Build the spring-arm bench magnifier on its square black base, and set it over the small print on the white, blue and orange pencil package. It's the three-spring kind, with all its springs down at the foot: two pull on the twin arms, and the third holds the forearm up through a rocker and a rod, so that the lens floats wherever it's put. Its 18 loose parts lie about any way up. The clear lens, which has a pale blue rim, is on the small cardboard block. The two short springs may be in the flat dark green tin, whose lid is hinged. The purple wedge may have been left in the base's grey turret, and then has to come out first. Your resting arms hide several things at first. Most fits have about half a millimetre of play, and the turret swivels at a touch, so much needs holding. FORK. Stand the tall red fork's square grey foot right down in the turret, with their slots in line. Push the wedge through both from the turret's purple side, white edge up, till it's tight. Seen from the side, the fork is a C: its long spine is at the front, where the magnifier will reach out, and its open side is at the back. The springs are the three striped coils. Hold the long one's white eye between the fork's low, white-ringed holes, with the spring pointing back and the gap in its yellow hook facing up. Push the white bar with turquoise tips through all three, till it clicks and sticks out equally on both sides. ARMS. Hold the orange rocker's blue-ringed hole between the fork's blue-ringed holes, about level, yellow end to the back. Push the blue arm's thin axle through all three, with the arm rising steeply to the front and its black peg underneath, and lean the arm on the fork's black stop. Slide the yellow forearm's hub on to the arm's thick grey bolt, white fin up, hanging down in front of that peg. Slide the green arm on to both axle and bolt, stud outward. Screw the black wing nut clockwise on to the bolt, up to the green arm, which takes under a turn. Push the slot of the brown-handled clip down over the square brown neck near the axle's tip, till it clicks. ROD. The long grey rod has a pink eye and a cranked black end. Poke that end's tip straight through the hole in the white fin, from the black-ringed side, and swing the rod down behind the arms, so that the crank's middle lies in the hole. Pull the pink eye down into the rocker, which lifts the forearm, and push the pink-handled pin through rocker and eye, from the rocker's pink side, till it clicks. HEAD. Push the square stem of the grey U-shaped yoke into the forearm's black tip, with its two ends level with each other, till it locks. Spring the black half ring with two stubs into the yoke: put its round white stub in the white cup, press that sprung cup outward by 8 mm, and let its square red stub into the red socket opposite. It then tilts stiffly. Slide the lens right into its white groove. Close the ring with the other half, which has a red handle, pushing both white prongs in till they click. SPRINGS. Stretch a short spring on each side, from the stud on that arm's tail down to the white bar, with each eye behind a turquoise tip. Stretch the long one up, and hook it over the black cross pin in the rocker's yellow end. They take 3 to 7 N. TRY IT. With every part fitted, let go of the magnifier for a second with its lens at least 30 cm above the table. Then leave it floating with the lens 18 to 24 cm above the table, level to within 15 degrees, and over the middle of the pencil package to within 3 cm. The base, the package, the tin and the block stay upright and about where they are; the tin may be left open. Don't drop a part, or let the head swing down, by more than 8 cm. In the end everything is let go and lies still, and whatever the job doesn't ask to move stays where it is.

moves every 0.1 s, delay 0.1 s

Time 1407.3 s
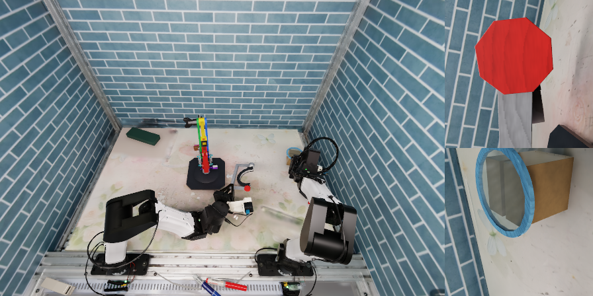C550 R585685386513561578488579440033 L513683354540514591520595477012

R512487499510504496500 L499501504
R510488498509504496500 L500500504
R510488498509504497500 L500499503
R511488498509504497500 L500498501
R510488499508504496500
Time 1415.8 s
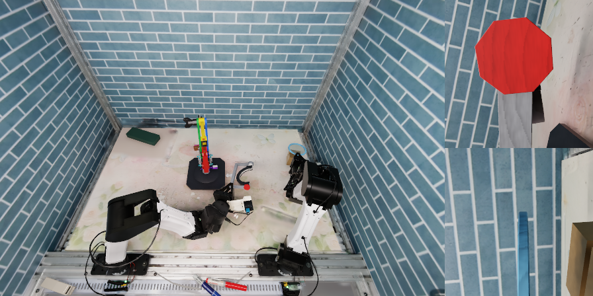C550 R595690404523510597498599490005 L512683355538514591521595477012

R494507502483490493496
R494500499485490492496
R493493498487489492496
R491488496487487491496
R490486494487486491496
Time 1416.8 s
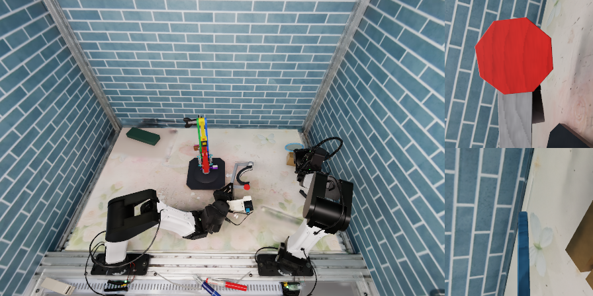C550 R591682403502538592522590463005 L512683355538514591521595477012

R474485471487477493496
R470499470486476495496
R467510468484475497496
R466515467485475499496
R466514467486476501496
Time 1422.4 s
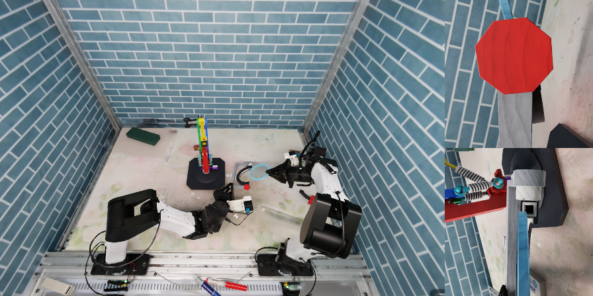C550 R548671363421548539542588478005 L512683355538514591521595477012

R494507495495500504496
R494507495494500504496
R494507494494500504496
R495505495495499503496
R497504496497499502496
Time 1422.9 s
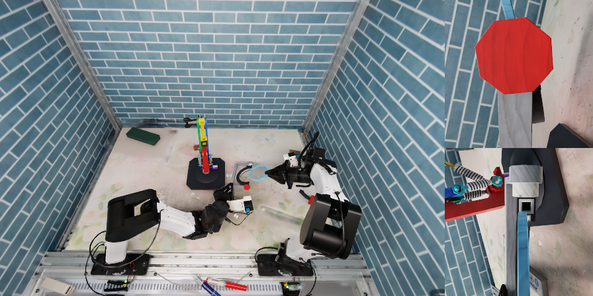C550 R547672362420547538541588476005 L512683355538514591521595477012

R498502498
R499503498
R499503499
R500503499
R500502500
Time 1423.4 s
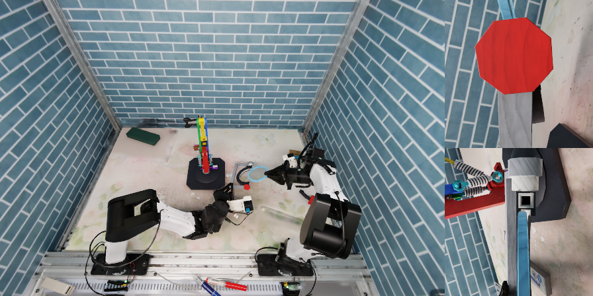C550 R546672361420547537540588475005 L512683355538514591521595477012

hold
hold
hold
hold
R499501500
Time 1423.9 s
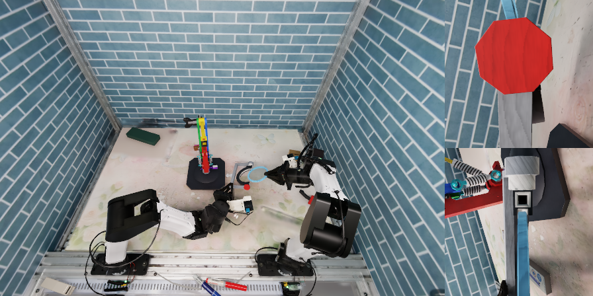C550 R546673361419547536540588475005 L512683355538514591521595477012

R496502500500500501496
R495503500
R494503501
R495501503501501502496
R495500503
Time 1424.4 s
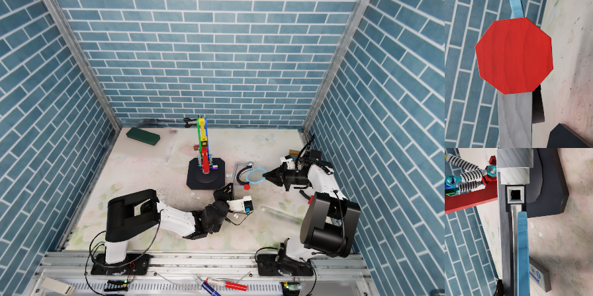C550 R544675360418546535539588474005 L512683355538514591521595477012

R497498502
R498497502
R498495502
R499495502
R499495501
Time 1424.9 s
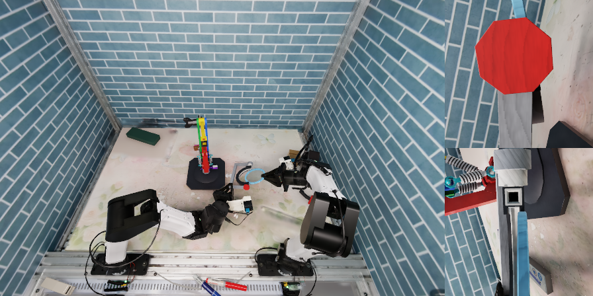C550 R543676361418545535538589473005 L512683355538514592521595477012

R499495501
R499495501 L501499500
R500496501
R500498501
hold
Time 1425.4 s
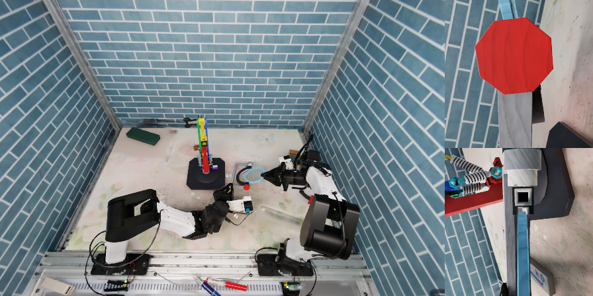C550 R543675361418545536537589474005 L512683355538514591521595477012

hold
hold
R500500500
R499501500502499500496
R498502500
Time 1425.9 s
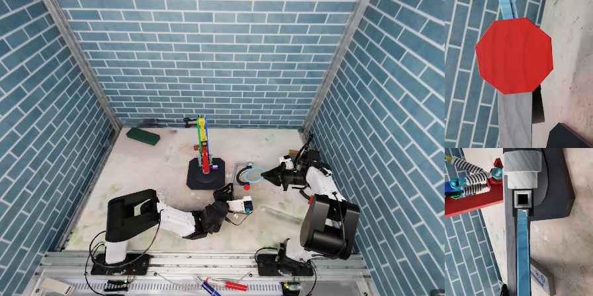C550 R543675361418545536537589475005 L512683355538514591521595477012

R497502500
R496501500
R496501500
R496501501
R496501501
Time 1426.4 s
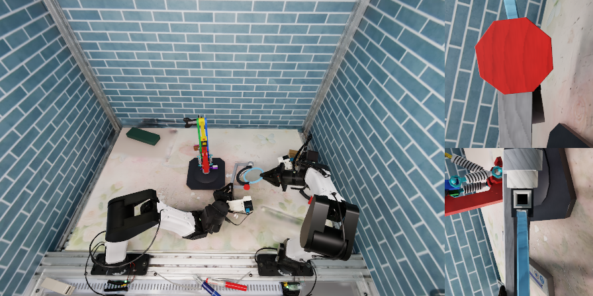C550 R542675361418544536537590476005 L512683355538513591522595477012

R496501501
R496502501
R497502500
R498502500
R499502500
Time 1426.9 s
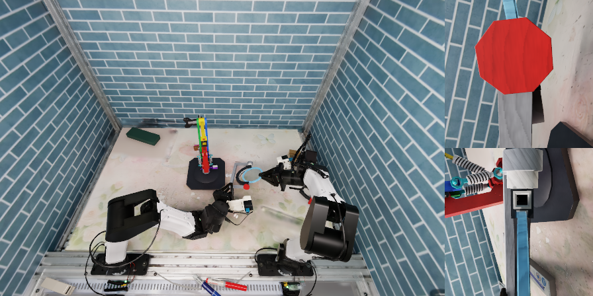C550 R541675362418544537537590476005 L512683355538513592522595477012

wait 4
R498502500
R497502500
R496503500
R496503501
R496502501
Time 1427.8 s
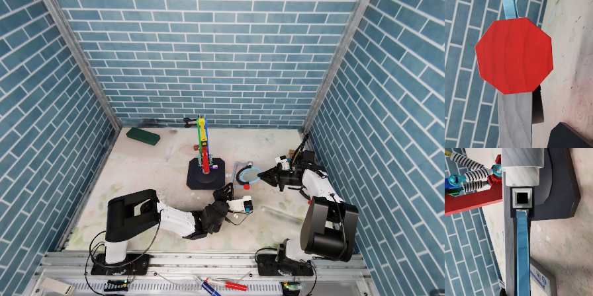C550 R539676362417543536537590476005 L512683355538513592522595477012

R496502502
R496502502
R497502502
R499501501
hold
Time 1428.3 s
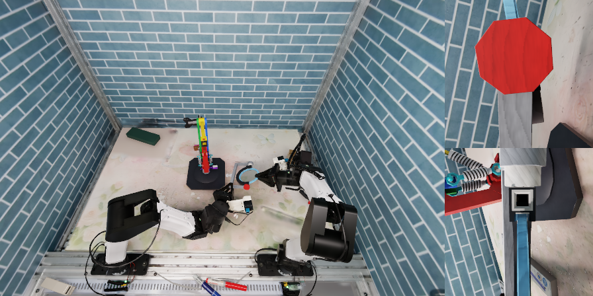C550 R537677362417543535537590476005 L512683355538513592522595477012

hold
hold
hold
R500500501
R499501501
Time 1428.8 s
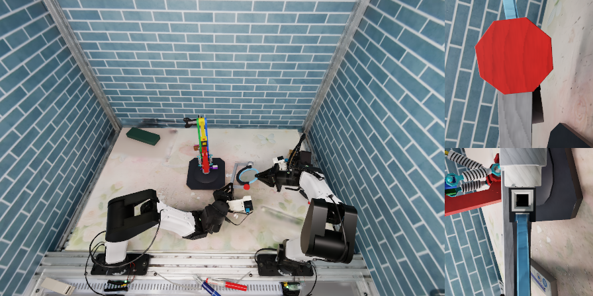C550 R537677362417544536537590476005 L512683355538513591522595477012

R498501501
R498501502
R497502501
R497502501
R498502501
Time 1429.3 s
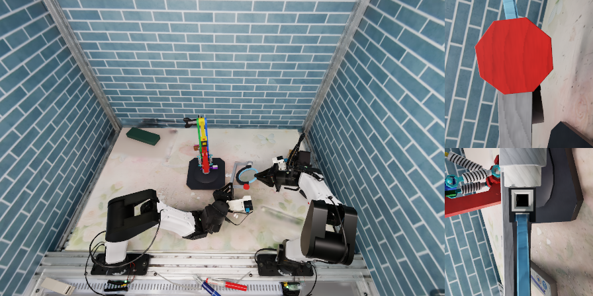C550 R536677362418544536537590476005 L512683355537513592522595477012

R498502500
R499502500
R499502500
hold
hold
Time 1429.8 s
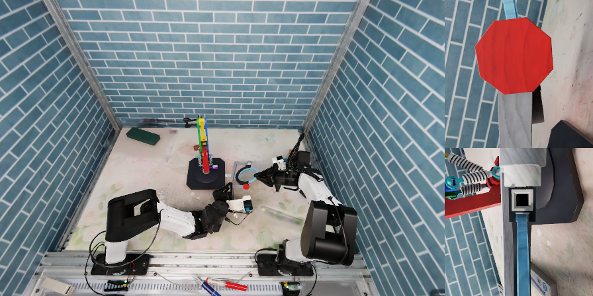C550 R536678362418544537537590476005 L512683356537513592522595478012

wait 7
R500501499500500501516
R500501499500500501516
R500500500500500501513
R502498502 L497498502
R502497503 L495498503501496499490
